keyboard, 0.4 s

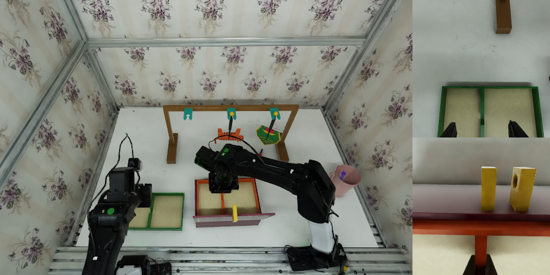R 57 797 363, 0 100 5, 100 0 4, 8. L -222 712 327, 0 78 63, 100 0 0, 46. Camera 891, 0 79 61, 100 0 0

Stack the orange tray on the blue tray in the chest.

R> f13 x8
